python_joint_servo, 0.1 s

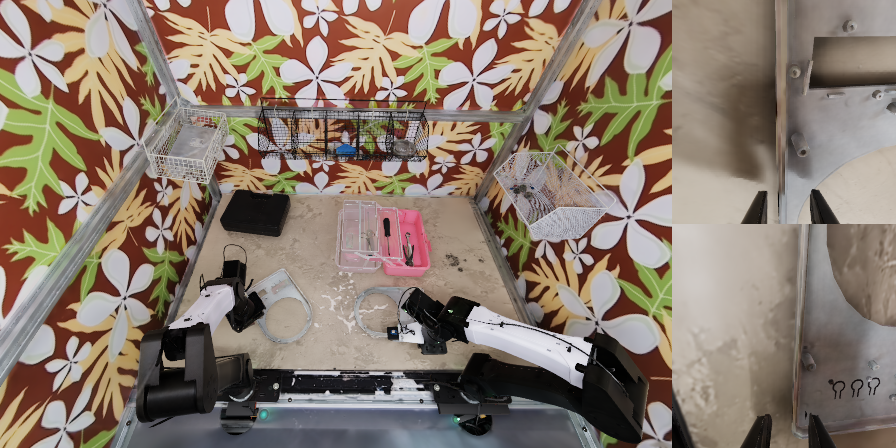R joints 48 63 31 -53 6 -43, 123 -192 48, 14 0 -99, 99 1 14, 20. L joints 7 71 30 -43 8 -32, 180 302 26, 9 -14 -99, 61 -78 17, 27. Camera -127 65 865, 63 -1 -77, 0 -100 1
right.servo_j([0.842, 1.093, 0.544, -0.923, 0.105, -0.754])
right.gripper.move(0.020)
left.servo_j([0.119, 1.247, 0.525, -0.759, 0.147, -0.558])
left.gripper.move(0.027)

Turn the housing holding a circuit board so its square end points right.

right.servo_j([0.846, 1.093, 0.564, -0.934, 0.133, -0.735])
left.servo_j([0.120, 1.252, 0.520, -0.742, 0.139, -0.553])
